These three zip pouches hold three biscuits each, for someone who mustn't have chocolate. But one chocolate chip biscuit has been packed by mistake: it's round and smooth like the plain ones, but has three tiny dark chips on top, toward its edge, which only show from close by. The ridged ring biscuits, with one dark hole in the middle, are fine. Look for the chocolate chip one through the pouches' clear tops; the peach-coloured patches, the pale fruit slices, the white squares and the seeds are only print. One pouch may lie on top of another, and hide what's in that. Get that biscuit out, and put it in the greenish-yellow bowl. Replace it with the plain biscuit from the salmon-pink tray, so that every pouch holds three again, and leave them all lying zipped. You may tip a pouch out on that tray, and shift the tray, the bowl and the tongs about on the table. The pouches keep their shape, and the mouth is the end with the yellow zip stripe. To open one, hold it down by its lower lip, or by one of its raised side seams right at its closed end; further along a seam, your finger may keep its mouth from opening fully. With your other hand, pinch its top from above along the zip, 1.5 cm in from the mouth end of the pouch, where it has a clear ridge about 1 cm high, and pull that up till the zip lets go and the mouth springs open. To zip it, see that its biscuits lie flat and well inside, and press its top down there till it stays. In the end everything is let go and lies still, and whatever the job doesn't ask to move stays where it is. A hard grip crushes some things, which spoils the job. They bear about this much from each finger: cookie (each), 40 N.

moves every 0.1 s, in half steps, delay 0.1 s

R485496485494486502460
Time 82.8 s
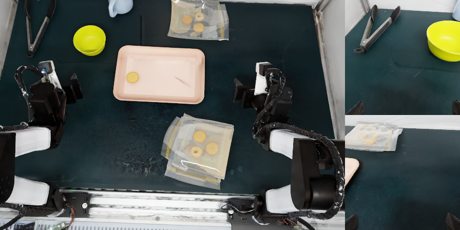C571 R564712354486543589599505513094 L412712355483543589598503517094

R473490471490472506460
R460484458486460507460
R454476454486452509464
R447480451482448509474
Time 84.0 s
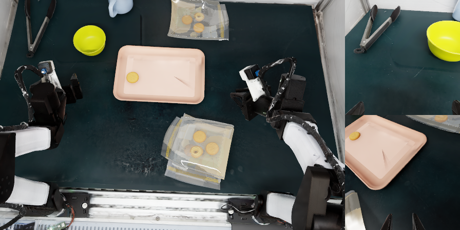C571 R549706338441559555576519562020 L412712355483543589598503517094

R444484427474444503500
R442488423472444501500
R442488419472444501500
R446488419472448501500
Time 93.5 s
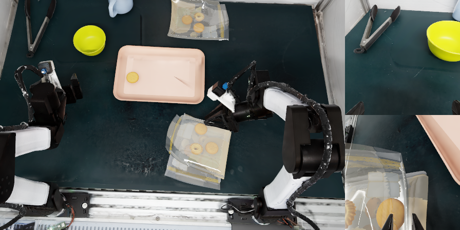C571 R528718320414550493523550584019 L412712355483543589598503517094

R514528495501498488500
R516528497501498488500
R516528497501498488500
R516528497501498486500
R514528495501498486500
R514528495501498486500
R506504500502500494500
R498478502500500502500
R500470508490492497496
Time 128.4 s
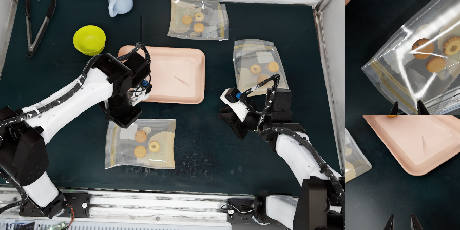C571 R538712323431560540556510582016 L466705313498598482578490439020

R437490443522468497500 L481482487510458502500
R441492445520470497500 L479482487510458502500
R439490447522472499500 L479482487510458503500
R441490447522472499500 L479482487510458503500
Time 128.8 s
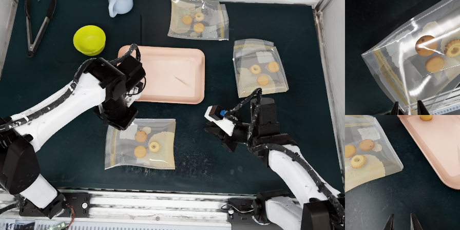C571 R527712313425558531541503591016 L464703311500599484588493453020

R441492449522474499500 L479484487510460503500
R441490451522474501500 L477484485510458505500
R439490451520474503500 L477484487510458505500
R442488453518476503500 L477484487510458505500
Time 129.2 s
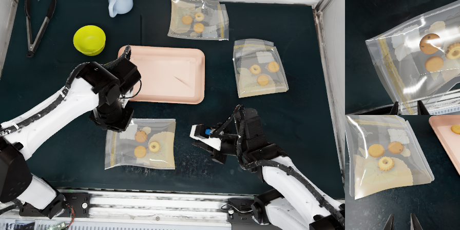C571 R516713301421557521521494598016 L462702308502599486596495472020

R442488455518478505500 L475486487510460505500
R448488461518482505500 L475488487510462507500
R454488466518486507500 L477490489510466507500
R461486478516490507500 L480492493510470507500
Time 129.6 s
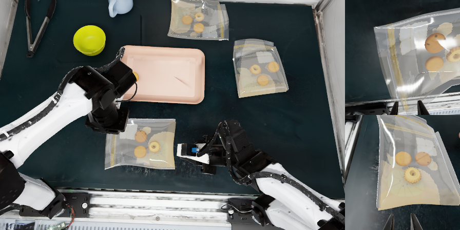C571 R508713293419557513508489599016 L461701306502599488599496487020

R472484491512496507500 L482494495508478506500
R478490499510498507500 L482502497508482506500
R482500501508498508500 L484508497508486506500
R484508497506498506500 L484510495508486506500
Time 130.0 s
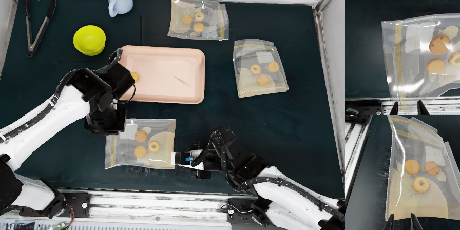C571 R504713290417555511503484599016 L460701306502599488600498497020

R484506495506498506500 L486508497510488503500
R482498497508498508500 L486506499510488503500
R482496499508498508500 L488506501510490503500
R484498499506498508500 L488506501510490503500
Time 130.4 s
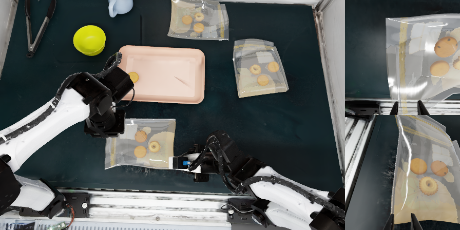C571 R503717288417555509500483599016 L459704305501599488600499502020

R486498501506498508500 L488506501510490503500
R488494503506500508500 L488502501510492503500
R490488504504500508500 L488496503510494503500
R490486504504500506500 L488494503510496503500
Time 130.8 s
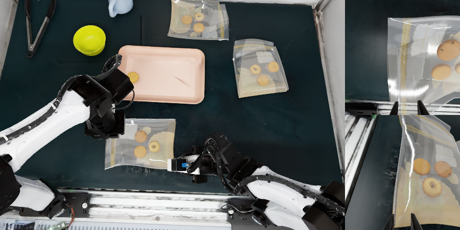C571 R502718287417555509499482598016 L458706305501599489600499505020

R492488502504500506500 L488492503508498504500
R492488502502500506500 L488492501508498504500
R494490502 L488492501508498504500
R496492502 L490494498506498504500
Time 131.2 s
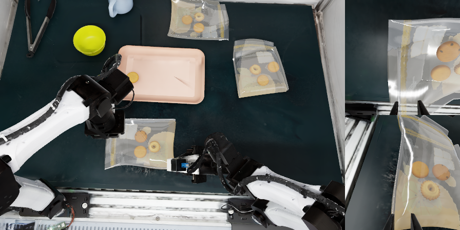C571 R501717288416553510499481598016 L458705305501600490600499505020

R498496500 L492498500
L496502500
hold
hold
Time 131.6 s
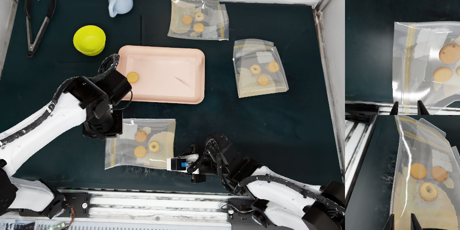C571 R501717288415552510500481598016 L457704305500600493600500507020

hold
hold
R491512488502502502500
R483524481504506504500
R487524485504506502500
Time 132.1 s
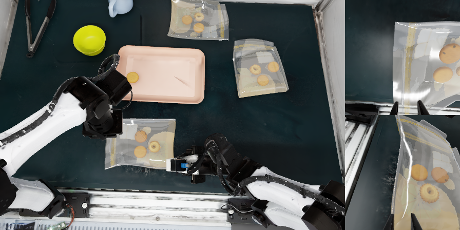C571 R500718286415552509499481598016 L457704305500600493600501506020

R492522504504510502500
R493512522508512506500
R495516520506508504500
R501518512506506504500
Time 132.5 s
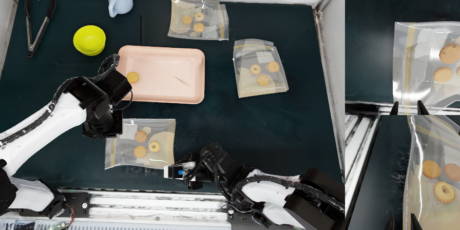C571 R499723284416553510500481598016 L457704305500600493600501506020

R500508510506504506500
R502508508506504506500
R504510508504504504500
R508514506
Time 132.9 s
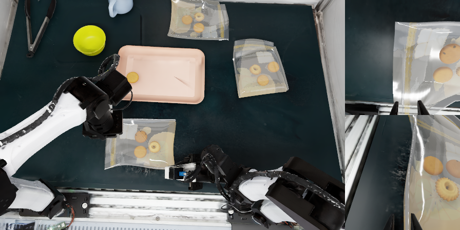C571 R499725284415551511501480598016 L457704305500600493600501506020

R510520505
R510520503
R512518501498504494500
R512520501498504492500
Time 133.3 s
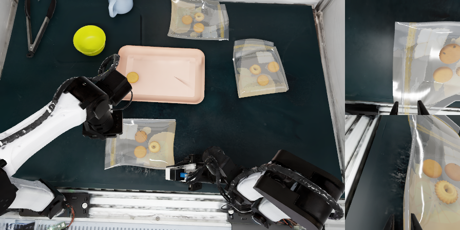C571 R499725284413548512501478597016 L457704305500600493600501506020

R514520501498504492492
R514520501498504492492
R514520501496504490500
R514522497496504490500
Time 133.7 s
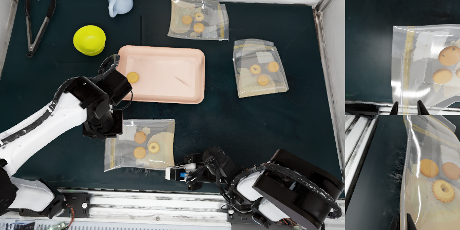C571 R499725285413547513502477597007 L457705305500600493600501506020

R514520497496504490500
R514520497496504490500
R512520497494502492500
R512518497496502492500
R510516498496502492494
R510516496496502492494
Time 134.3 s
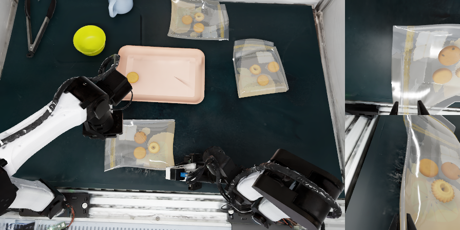C571 R499725285413547514502476597002 L457705305500600493600501506020

R510516494496500492500
R510516494496500492500
R510516494496500492500
R510516494496500492499
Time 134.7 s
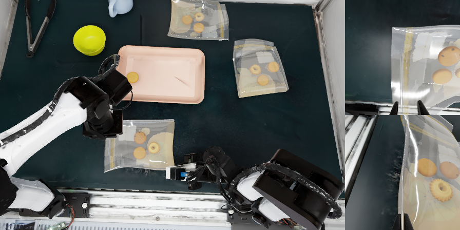C571 R499725285413547514502476597002 L457705305500600493600501506020

R510516494494500494499
R508516494496500494499
R508516494496500494499
R508516494496500494499
R508514494496500494499
R508514494496500494499
R508514496496500494499
R508514494496500494499 L495512488506500498500
R508514494496500494499 L491522478510500496500
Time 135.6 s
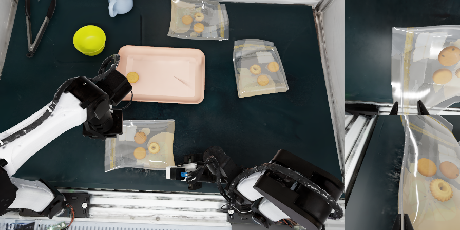C571 R499725285413547514502477597002 L457705305500600492600501506020

R508516494496500494499 L493520480510500496500
R508514494496500494499 L504512502514498491500
R508514494496500494499 L511510519516496491500
R508514494496500494499 L509516518512496493500
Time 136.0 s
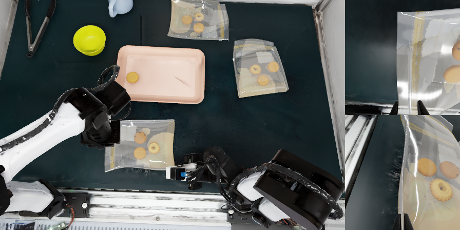C571 R499725285413547514502477597002 L455710300499600492600502504020

R508514496496500494499 L507514516510496496500
R508514494496500494499 L509508516510496496500
R508514494496500494499 L505510514510496496500
R508516494496500494499 L502512510508496496500
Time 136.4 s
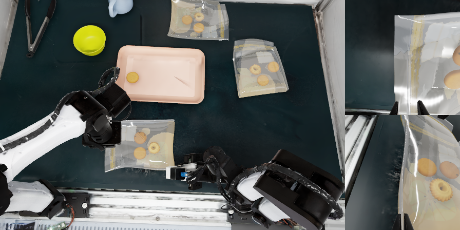C571 R499725285413547514502477597002 L455713300500600493600500505020

R508514494496500494499 L500514508508496498500
R508514494496500494499 L502510510508496496500
R506514496496500494499 L500508510508496498500
R506514496496500494499 L500506510508496498500
